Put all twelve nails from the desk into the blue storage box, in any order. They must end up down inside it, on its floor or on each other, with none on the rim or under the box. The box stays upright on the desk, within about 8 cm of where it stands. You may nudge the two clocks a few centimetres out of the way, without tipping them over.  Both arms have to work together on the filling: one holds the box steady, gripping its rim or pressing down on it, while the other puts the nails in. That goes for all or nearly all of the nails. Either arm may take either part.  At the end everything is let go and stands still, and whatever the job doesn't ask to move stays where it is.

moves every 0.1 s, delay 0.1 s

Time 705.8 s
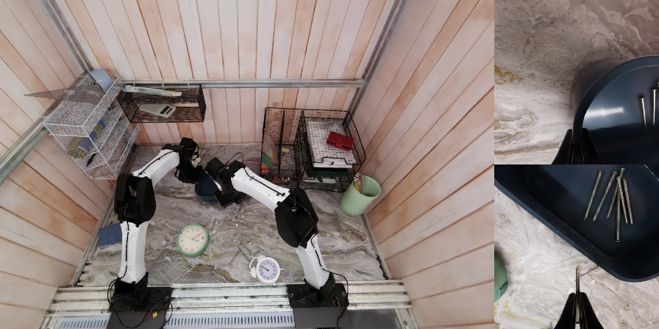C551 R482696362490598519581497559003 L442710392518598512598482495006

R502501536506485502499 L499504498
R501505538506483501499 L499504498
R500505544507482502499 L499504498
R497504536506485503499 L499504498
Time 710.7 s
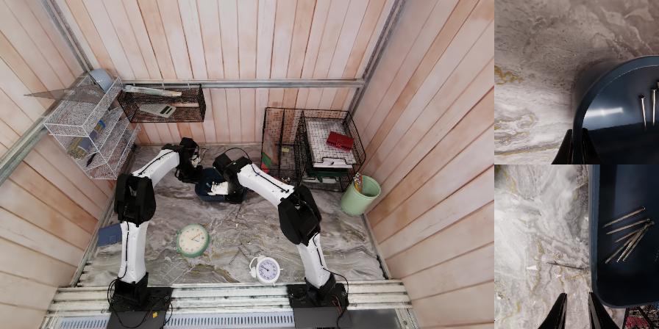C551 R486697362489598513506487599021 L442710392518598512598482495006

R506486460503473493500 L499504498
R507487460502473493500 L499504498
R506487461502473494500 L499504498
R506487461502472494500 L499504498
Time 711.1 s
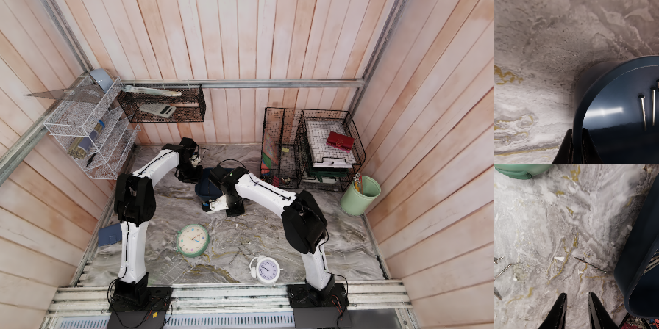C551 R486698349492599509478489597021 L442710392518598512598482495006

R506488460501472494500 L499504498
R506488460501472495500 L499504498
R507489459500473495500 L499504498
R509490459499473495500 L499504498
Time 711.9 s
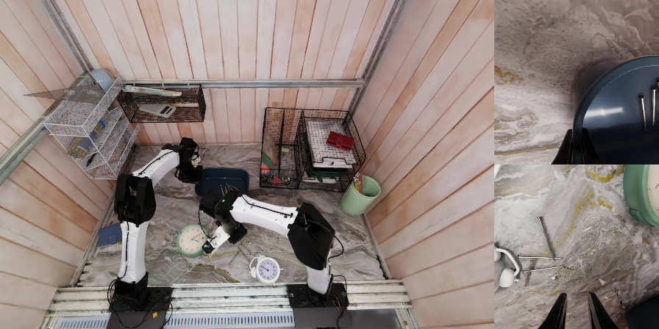C551 R486701324499600502429498571021 L442710392518598512598482495006

R506514472499485499500 L499504498
R503514478500491501500 L499504498
R498505487501494503500 L499504498
R496502494502497504500 L499504498
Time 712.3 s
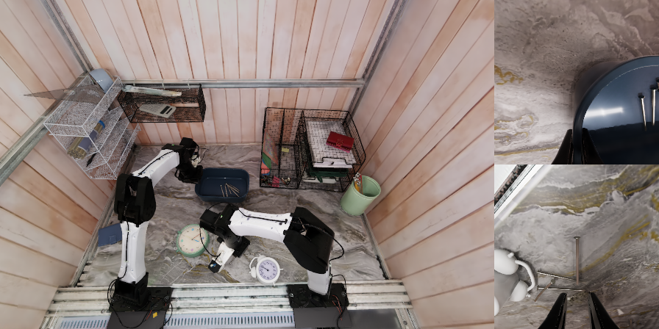C551 R489710315504600499419504559021 L442710392518598512598482495006

R496502497502498504500 L499504498
R498504497501499503500 L499504498
R499503497 L499504498
R499502496 L499504498
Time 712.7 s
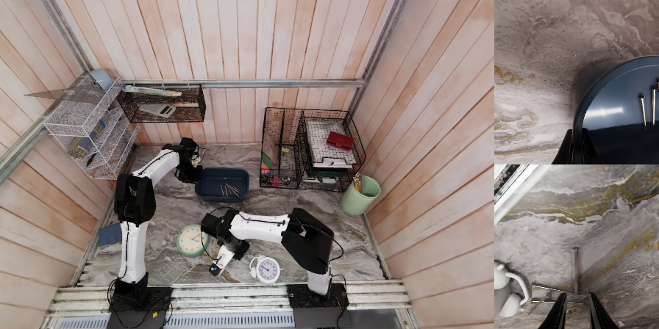C551 R488713314502600500419502558021 L442710392518598512598482495006

R500502496 L499504498
R501503496 L499504498
R501503496 L499504498
R501503496 L499504498
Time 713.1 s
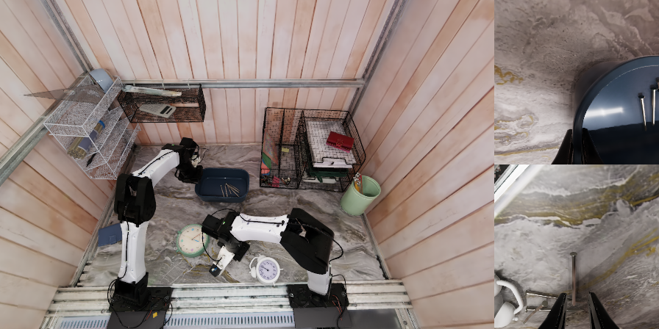C551 R487716314499600500419499558021 L442710392518598512598482495006

R502502495 L499504498
R503500495 L499504498
R503498495 L499504498
R503497495 L499504498
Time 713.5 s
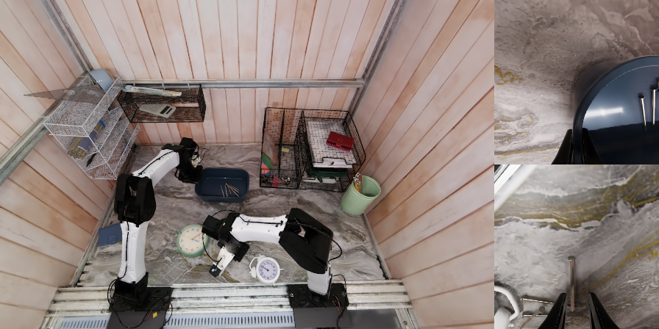C551 R487717315499600501419499558021 L442710392518598512598482495006

R503497495 L499504498
R503497495 L499504498
R503497496 L499504498
R504498497 L499504498
R503498498 L499504498
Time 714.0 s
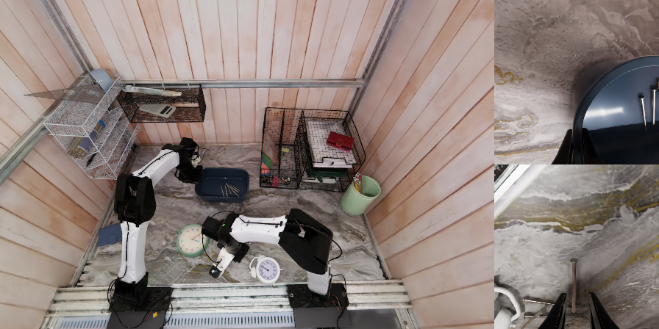C551 R487717314500600500418500557021 L442710392518598512598482495006

R502498499 L499504498
R500498500 L499504498
R499498501 L499504498
R499498501 L499504498
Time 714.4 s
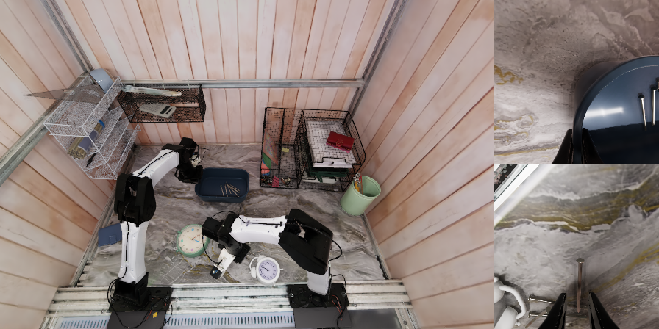C551 R488717313501600499418501557021 L442710392518598512598482495006

R498498501 L499504498
R498498501 L499504498
R498498501 L499504498
R498498501 L499504498
R498498501 L499504498
R498498501 L499504498
R498498501 L499504498
R499498501 L499504498
L499504498
L499504498
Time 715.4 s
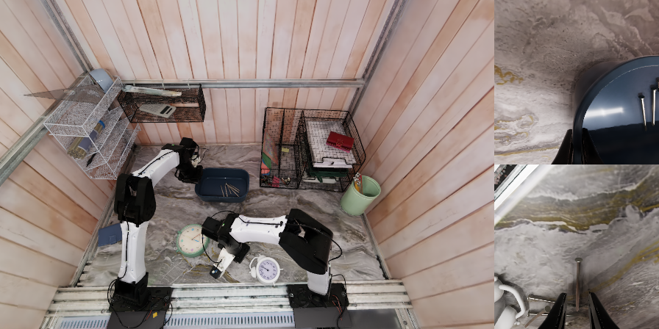C551 R488717313501600500418501557021 L442710392518598512598482495006

L499504498
R500504501 L499504498
R501510501 L499504498
R501514501 L499504498
R501518501 L499504498
R503521500 L499504498
R503523500 L499504498
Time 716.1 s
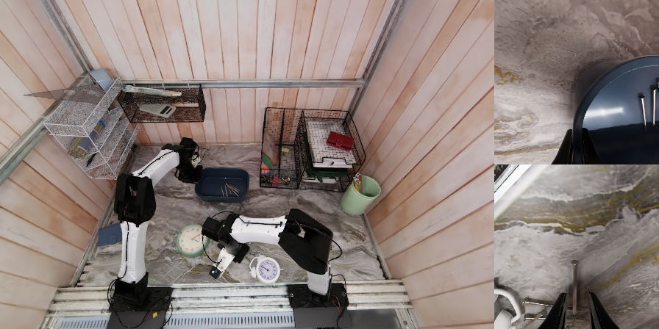C551 R487718314499600500418499557021 L442710392518598512598482495006

R504524500 L499504498
R505525499 L499504498
R505514499 L499504498
R505505499 L499504498
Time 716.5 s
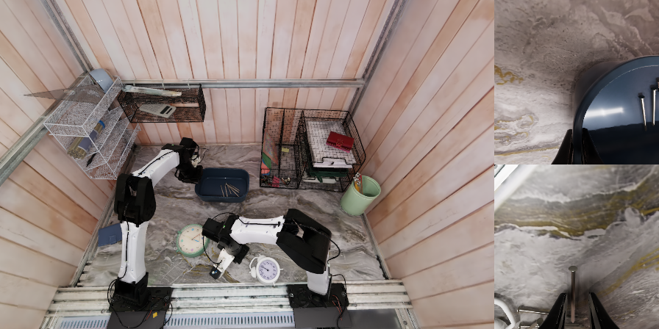C551 R487719314498600501418498557021 L442710392518598512598482495006

R505505499500500497480 L499504498
R505506499500500497480 L499504498
R505506500500500498493 L499504498
R505506500 L499504498
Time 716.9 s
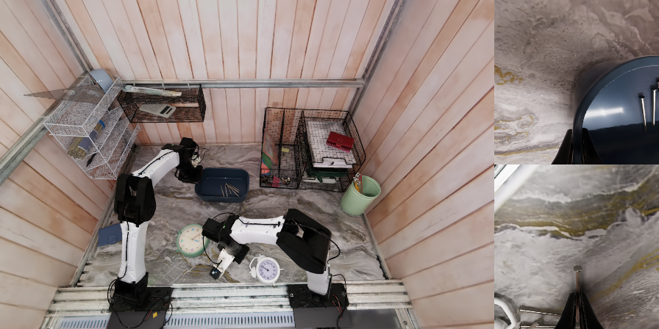C551 R487719314499600501418498557003 L442710392518598512598482495006

R505506500 L499504498
R505506500 L499504498
R505497500 L499504498
R504488500 L499504498
R503475503 L499504498
R501463507 L499504498
R497456516 L499504498
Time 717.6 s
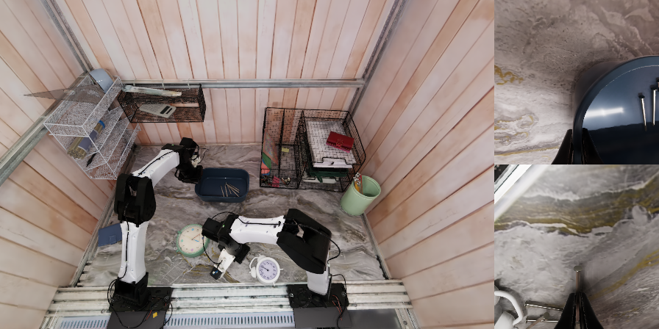C551 R488717313501600500418501557003 L442710392518598512598482495006

R498457522 L499504498
R502471517 L499504498
R506485509 L499504498
R508495501499498496499 L499504498
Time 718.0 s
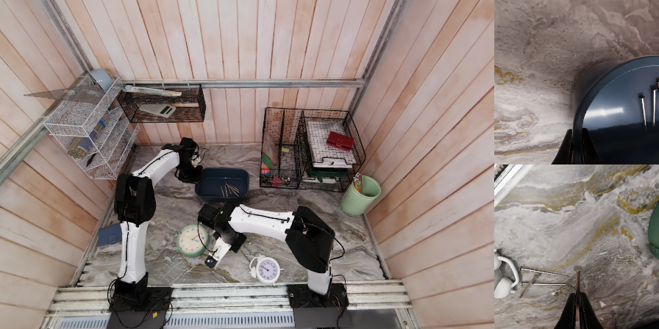C551 R485706319498600501419498558003 L442710392518598512598482495006

R506497499499498497499 L499504498
R503497501 L499504498
R501497502 L499504498
R500497502 L499504498
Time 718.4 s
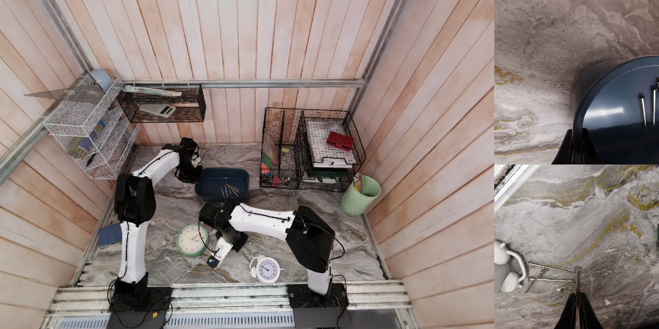C551 R487705319501600500418501557003 L442710392518598512598482495006

R500498502 L499504498
L499504498
L499504498
L499504498
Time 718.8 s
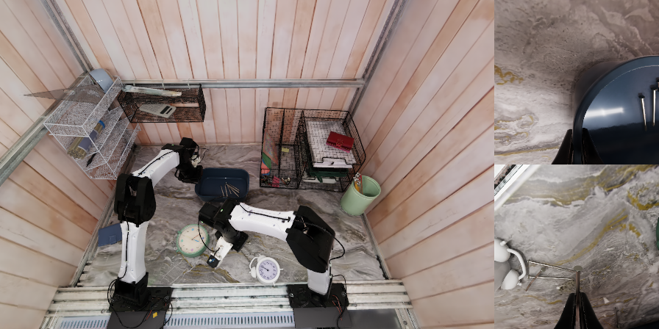C551 R487705319501600500418501557003 L442710392518598512598482495006

L499504498
R498496515502505503499 L499504498
R496491529503509506499 L499504498
R496490532504510507499 L499504498
R494489536504511508499 L499504498
R493490537504512509499 L499504498
